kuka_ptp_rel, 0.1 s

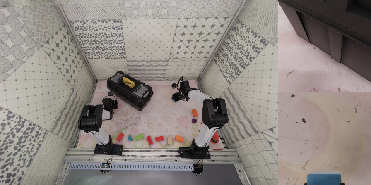R joints 8 105 71 -29 -11 -16, 428 -219 81, 41 24 -88, 43 -90 -4, 28. L joints 5 95 25 42 1 3, 392 336 64, 87 6 -48, 5 -100 -3, 45. Camera -151 56 895, 61 4 -79, 4 -100 -2

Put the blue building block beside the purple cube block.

R: PTP_REL {A1 -0.21, A2 -6.12, A3 -6.46, A4 0.51, A5 1.41, A6 1.89}
R: GRIP(16.9)
L: PTP_REL {A1 3.39, A2 2.84, A3 3.18, A4 -0.39, A5 5.38, A6 1.73}
L: GRIP(0.0)
